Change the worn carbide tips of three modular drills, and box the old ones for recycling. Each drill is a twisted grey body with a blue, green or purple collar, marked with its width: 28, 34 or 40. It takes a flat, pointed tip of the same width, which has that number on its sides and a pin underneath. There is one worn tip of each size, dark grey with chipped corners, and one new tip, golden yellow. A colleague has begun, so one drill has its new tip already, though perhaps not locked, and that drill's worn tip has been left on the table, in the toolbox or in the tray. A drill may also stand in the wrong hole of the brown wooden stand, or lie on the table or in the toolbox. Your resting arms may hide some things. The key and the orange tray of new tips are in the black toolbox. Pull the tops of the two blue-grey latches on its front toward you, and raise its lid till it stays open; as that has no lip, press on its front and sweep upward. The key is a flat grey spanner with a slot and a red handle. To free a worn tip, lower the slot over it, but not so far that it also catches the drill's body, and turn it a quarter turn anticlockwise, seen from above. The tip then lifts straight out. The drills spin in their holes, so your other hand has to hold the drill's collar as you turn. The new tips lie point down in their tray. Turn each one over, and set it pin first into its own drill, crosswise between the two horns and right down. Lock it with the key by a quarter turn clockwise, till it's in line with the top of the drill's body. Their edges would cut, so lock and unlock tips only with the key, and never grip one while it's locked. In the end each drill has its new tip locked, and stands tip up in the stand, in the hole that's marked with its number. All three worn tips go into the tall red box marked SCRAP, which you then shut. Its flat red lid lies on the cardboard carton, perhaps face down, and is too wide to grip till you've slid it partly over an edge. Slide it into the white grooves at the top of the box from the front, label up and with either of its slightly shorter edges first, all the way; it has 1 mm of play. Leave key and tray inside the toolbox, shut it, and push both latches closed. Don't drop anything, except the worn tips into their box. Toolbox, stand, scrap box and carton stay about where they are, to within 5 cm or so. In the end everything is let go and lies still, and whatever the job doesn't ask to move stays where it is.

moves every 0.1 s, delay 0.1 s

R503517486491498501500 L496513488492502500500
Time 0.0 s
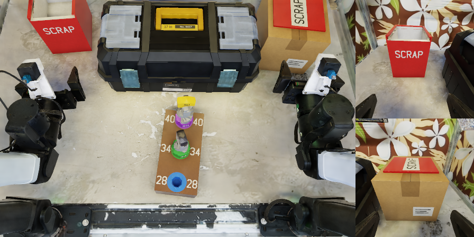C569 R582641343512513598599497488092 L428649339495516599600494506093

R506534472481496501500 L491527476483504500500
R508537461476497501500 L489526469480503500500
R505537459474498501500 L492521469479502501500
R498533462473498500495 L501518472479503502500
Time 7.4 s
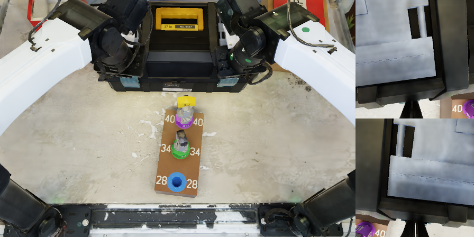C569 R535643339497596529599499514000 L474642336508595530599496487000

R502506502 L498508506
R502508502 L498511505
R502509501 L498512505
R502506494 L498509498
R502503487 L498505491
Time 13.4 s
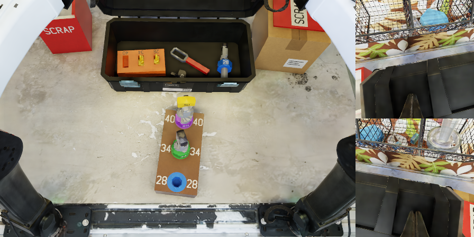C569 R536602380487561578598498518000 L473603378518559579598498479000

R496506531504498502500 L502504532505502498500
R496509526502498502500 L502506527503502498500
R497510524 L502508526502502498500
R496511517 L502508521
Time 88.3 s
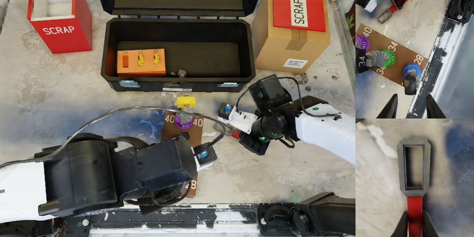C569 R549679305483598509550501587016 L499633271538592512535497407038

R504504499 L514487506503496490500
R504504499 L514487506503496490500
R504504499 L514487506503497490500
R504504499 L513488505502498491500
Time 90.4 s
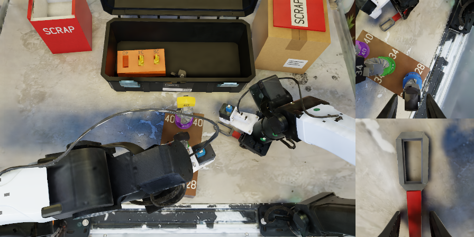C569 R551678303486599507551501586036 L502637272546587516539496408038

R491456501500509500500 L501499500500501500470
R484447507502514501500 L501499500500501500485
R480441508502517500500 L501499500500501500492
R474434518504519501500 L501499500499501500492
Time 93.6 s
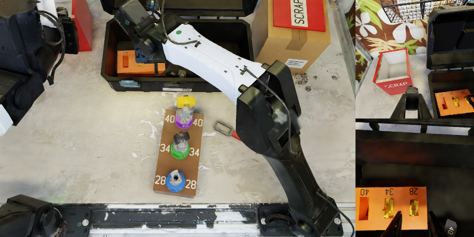C569 R489661364498586551600498506032 L440615355497537593600508500016

L460506564517480492490
L464502556515484494490
L470497549514487495490
L475496540512490496490
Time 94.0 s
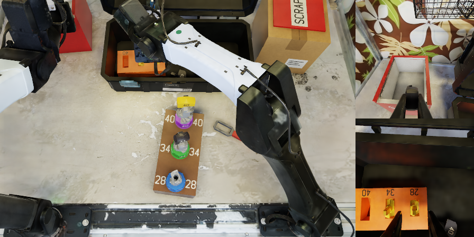C569 R489660365498586551600499506032 L428625374481532593598503519016

L477500536509491497490
L484499524507493497490
L491497513505495498490
L496492506505497498490
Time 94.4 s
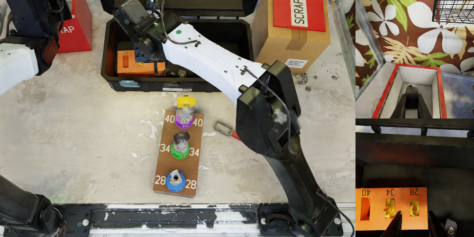C569 R489660365498586551600499506032 L422628384476529593597501525016

L498490505505497498490
L498490505505497498490
L498492504505497498490
L498494503504498499490
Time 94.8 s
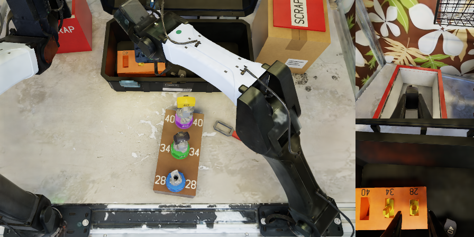C569 R489660364498586551600498506032 L421627384475527593596499526016

L499498502
hold
L500502501
hold
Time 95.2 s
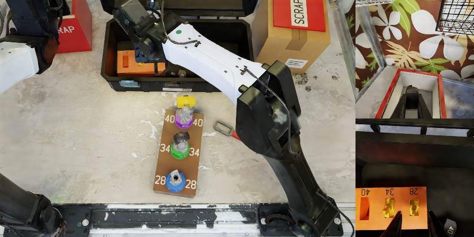C569 R489660364498586551600498506032 L421626385473525593596498528016

hold
hold
hold
R497509501501499501500 L501500500500500500519
R494518502502499502500 L501500500500500500519
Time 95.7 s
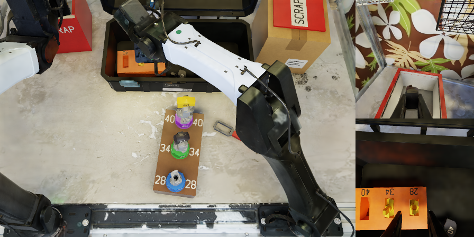C569 R489660364498586551600499506032 L421626385473525593596498528017

R497524500501499501500 L500500500500500500514
R501525497499499499500
R501516499 L500502499
R500508500 L501502499
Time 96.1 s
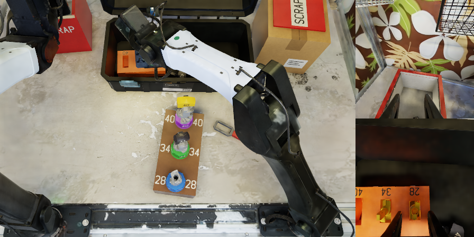C569 R489666364498586551600498506032 L421626385473524593596498528033

R500505500 L500502499
R500504500 L500502499
R501504499500500500469 L500502499
R501505499500500500469
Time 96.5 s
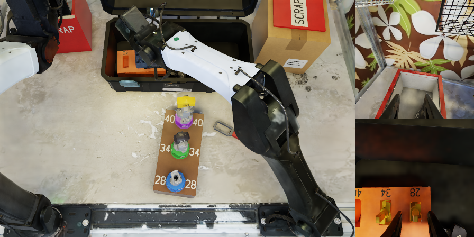C569 R488667364498586551600499506021 L421626385473524593596498528033

R501504499500500500490
R500504499 L499502500
R500504499499499500496
R500504499
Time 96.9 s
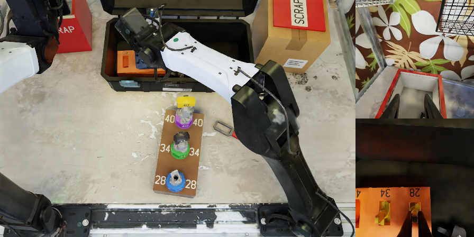C569 R488667364499585552600498506006 L421626385473524593596498528033

R500504499
R500504499
R500504499
R500504499
R500504499
R500504499 L501502500
R502499498
R503494496497499499496
R503488496 L514503488497504488500
R503483496497499499496 L527505476494508475500
R505478495497500498496 L540497460494512464500
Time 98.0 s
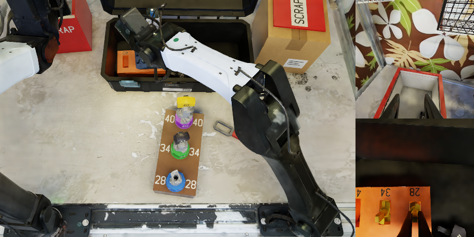C569 R488666364498586551600498506006 L421627384474527593596494528033

R506475495497500498496 L551482450496515459500
R501464497498499501496 L556470445499516456500
R496455499499499504496 L556470445499517455500
R486448488498498516496 L555474445498517455500
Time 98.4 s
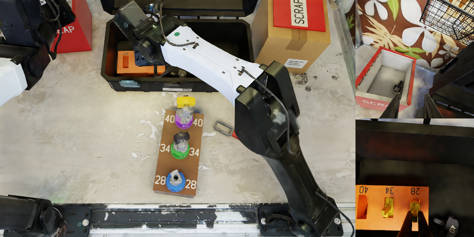C569 R488661363498587549600498507006 L434620371497533594589459517033

R478447476496497526496 L554477445497517455500
R485439457491495536496 L554477444496517456500
R486416450491493545496 L553475443496517456500
R493395451492493551496 L550471444498516456500
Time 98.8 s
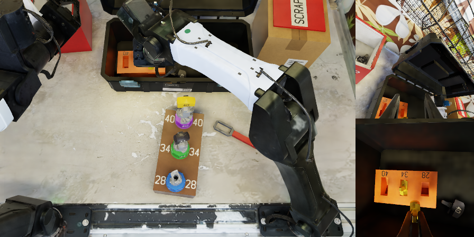C569 R486654353481590540598517509006 L450611355524527593565424505033

R498385458493494554496 L547469446499515456500
R507388465492494553496 L546466446500515456500
R512396466490493551496 L545461447502515455500
R514402467491493549496 L542460448503515457500
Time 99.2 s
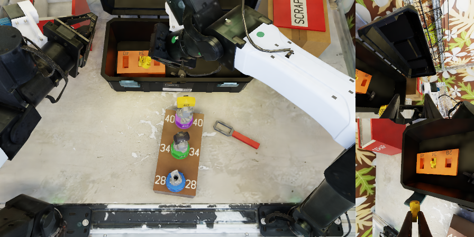C569 R489626340440574531579561507006 L465604339545514588529404500033

R515403468491492547496 L537461451504513459500
R512410473494493542496 L530465458504511464500
R510415477497494537496 L523469463503508468500
R508434480499496529496 L518472468503507473500
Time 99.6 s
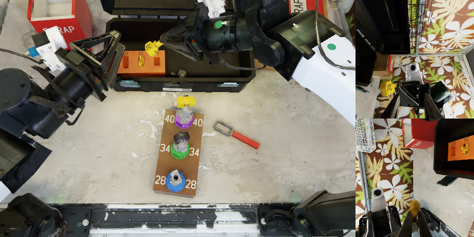C569 R496605333414546523547588499006 L479596323560494580493400498033

R508448483500497522496 L517475470504507477500
R506460488502498515496 L515482486503504486500
R504467493504498510496 L514489502502502493500
R503471495505499507496 L508492508501499497500
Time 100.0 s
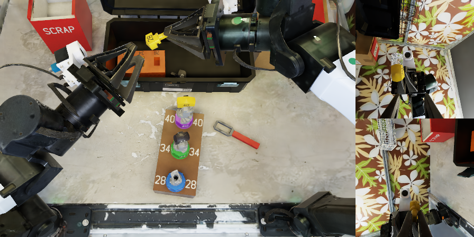C569 R497596329407532520531595494006 L487593316564483575476403499033

R504475495505499506496 L503488504502500497500
R504476495506499505496 L497479497505500495500
R505477495506499504496 L496477496506500495500
R504479496506499504496 L497479495505500496500
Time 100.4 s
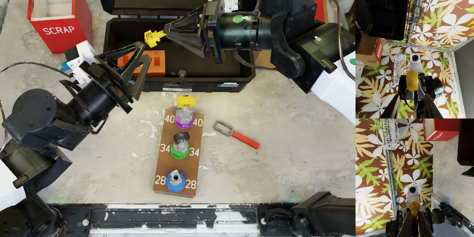C569 R497594329406529520529596495006 L489596319564486575477403502033

R503484497504500503496 L497481496505500496500
R501490499503500502496 L496483496504500497500
R500495501 L497488497503500498500
R500498501 L499494498
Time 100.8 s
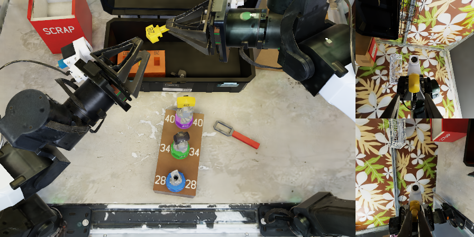C569 R498590328405525520526597499006 L489591318564482575474404499033

hold
L501503501
L501503500
L501503500
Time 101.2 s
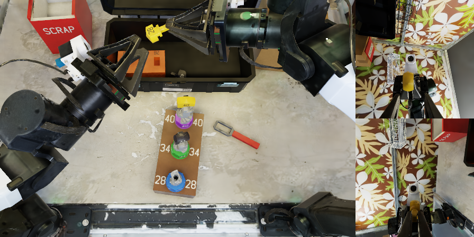C569 R498589328405525520525597499006 L488590318563480575473404497033

L501503500
L501503501
L501503500
L501503501
L501503501
L501503501
L500503503
L499503505500502501500
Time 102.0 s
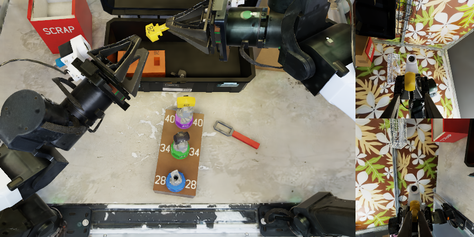C569 R498589328405525520525597499006 L488590318563480575473404497033

L504501511
L510497516
L514494514500502499500
L512491510
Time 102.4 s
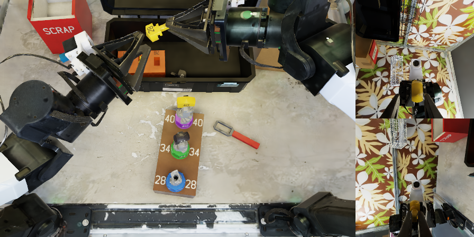C569 R498589328405525521525597499006 L490593322564484575476403499033

R498501499 L506490503502501498500
R497501497 L503491500502501498500
R497501498 L501492499502501498500
R498501498 L500492499
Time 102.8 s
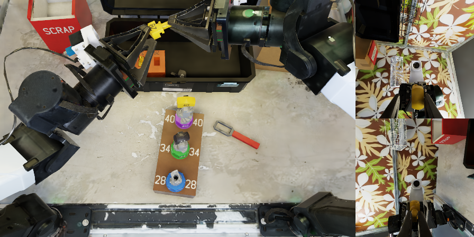C569 R499589329406525522525597499006 L492592324564484575476403499033

L500493499502501498473
L501494499501501498473
L501497499500501499488
L501499499500501500492
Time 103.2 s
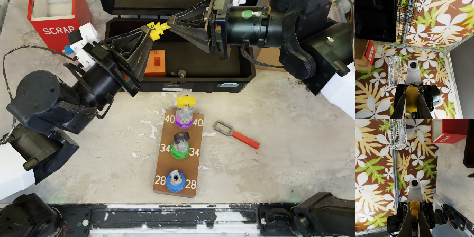C569 R498589328406525521525597499006 L491590324563482575474403498015

L501499499500501500492
L501499499500501500492
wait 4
R499501500499500499521
R500501500499500499521
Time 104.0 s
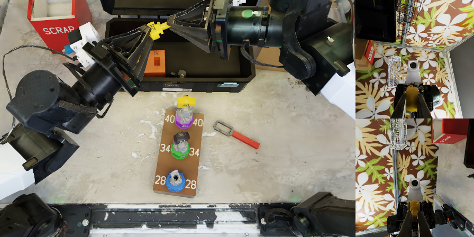C569 R498589328406525522525597499008 L492590324564481575474403498015

R500502500499500499516
R501503501 L499502501
R501504501 L498503502
R501504501 L498503502
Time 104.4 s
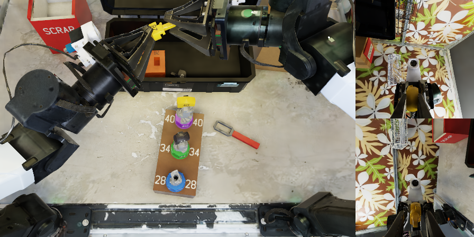C569 R498588328405525521525597500026 L492590324565481573474403498015

R501503501 L498503502
L498503502
R506501497499499500500 L498503502
R511501493499497499500 L498503502
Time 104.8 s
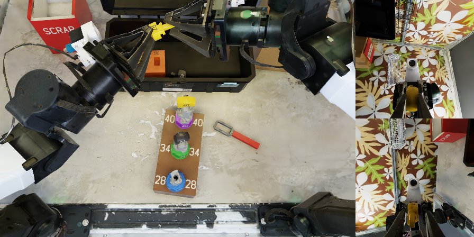C569 R498589328406526521526597498026 L492590324565481573474403498015

R523495490502496500500 L499502501
R534488488507497500500 L499503501
R530492480521493501500 L506513489504507512490
R520504471533489500500 L512523478510515523490
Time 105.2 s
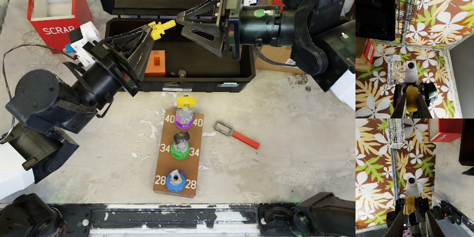C569 R505588328406526520527596500026 L492590324565481574475403498015

R511527459541483497500 L515531467514522533490
R509540456546481496500 L513535460517525538490
R510545453548480496500 L511536457518527539490
R512545451550479496500 L509537456519527540490
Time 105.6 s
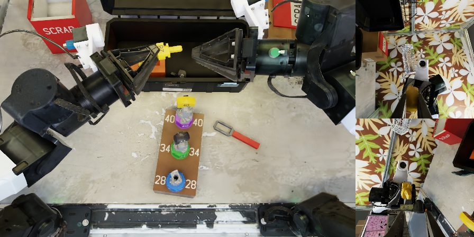C569 R510599316404524514528590534026 L495596316579493561500401488015

R512544452551479497500 L507536457519527540490
R511544453552479497500 L505531458519527539490
R511547452551479497500 L503525458520527537490
R512548452550479496500 L501525457520527537490
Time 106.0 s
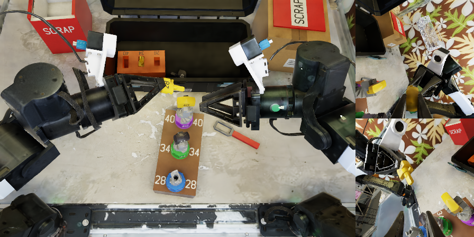C569 R514615301403525506522565573026 L496606306589517542532410469015

R511547451547479497500 L500526457520527538490
R511548451543479496500 L499527458519526538490
R510545456535482496500 L498528462519525539490
R509541462529484496500 L495531467518523540490
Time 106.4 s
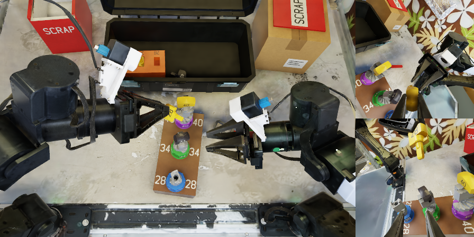C569 R517629287404528500507525596026 L498610295588541525547433443015

R508535468521488497500 L494531469519522540490
R507533471515491497500 L492528470519521539490
R506525480508494497500 L493525471518520537490
R504517489503497498500 L493521473517519535490
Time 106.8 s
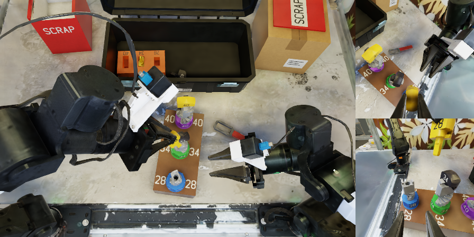C569 R519637277405530494495502600026 L500616285573566515549463421015

R503511496 L494518477515516530490
R502511496 L494516480513514526490
R502510496 L496512483511512521490
R502510495498500498500 L500508484509511517490
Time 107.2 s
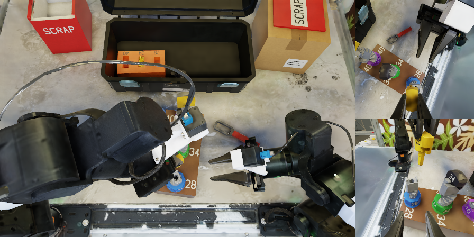C569 R520638276405531494493498600026 L502620276556582513540487409015

R502508497 L501509490506508510490
R502505498 L500513495504505505490
R501502498 L496516499502502503490
L494519499501501503490
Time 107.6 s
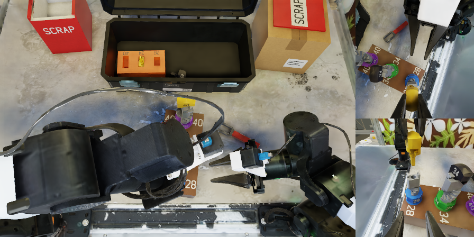C569 R520640275405532493493500600026 L503623273550586513533495406015

L494516499
L495512499501501502490
L496505499
L497501499
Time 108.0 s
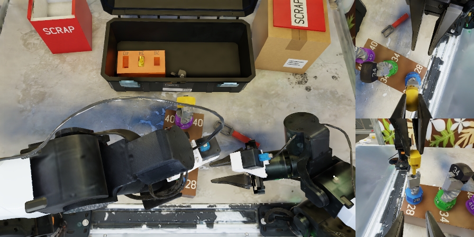C569 R520640275406532494493500600026 L502628273547587513533496406015

L497500499
L496501498
L496501498
L496501498
L496501498
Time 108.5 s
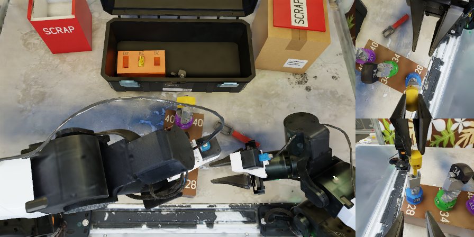C569 R520640275406532494493499600026 L503628273548587514533497406015

L496501498
L497501499
L498501500
hold
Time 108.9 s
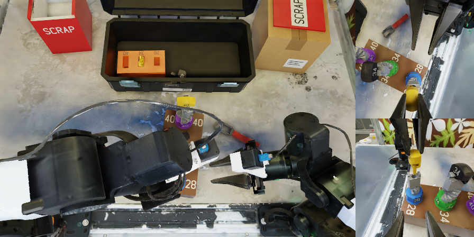C569 R520640275406532494493499600026 L502628273548587514532497405015

hold
hold
hold
hold
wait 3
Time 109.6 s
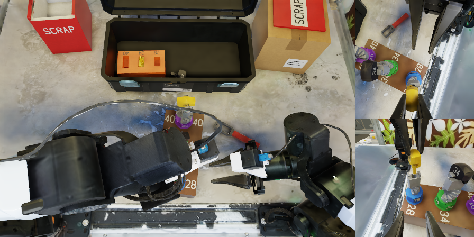C569 R520640275406532493493499600026 L502629273547587514532497405015

L500502500
L501504500
L501504499
L502502500
L503499500
L503499500
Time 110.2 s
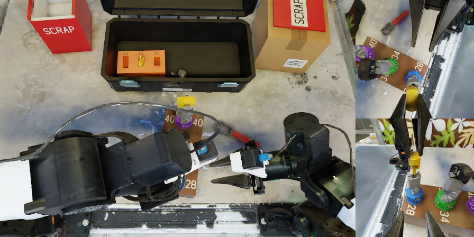C569 R520640275406532493493499600026 L501630272546588513532497405015

L503500500
L504502500
L504503500
L504503500
L503505500
L502508500
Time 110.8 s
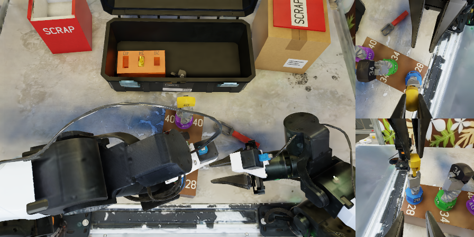C569 R520640275406532493493499600026 L501631273546588513532497405015

L502506500
L502502500
L503499500
L502498500
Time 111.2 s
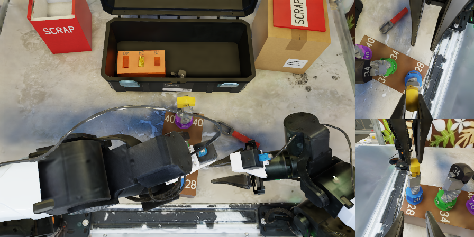C569 R520640275406532493493499600026 L501633272546588513532497405015

L502498500
L502498500
L502498500
hold
hold
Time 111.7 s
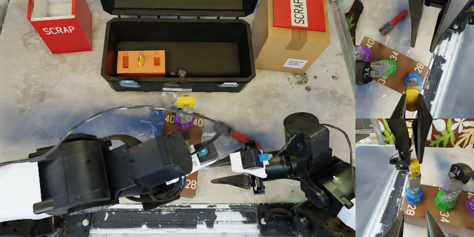C569 R520640275406532493493499600026 L502633272547587513532497405015

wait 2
L501500500500500498490
L502502500501501498490
L502505500
L502506500
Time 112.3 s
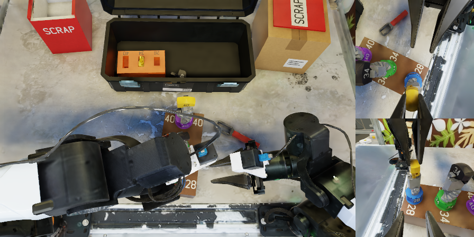C569 R520640275406532493493499600026 L502633272548587514532497405015

L501508500
L500509500
L500506500
L501503500
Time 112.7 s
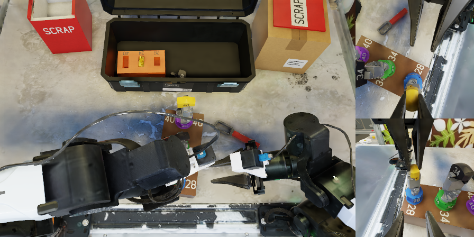C569 R520640275406532493493500600026 L502636272548587514532497405015

L501503500500501501517
L500503500500501501517
L500503500500501501514
L500503500
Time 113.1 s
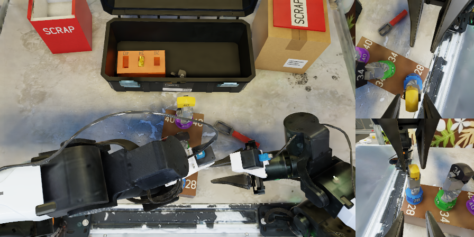C569 R520640275406532493493500600026 L502636272549586514532497405030

L500503500
L500503500
L495498499499501504500
L490494498498500506500
L491478497499502505500
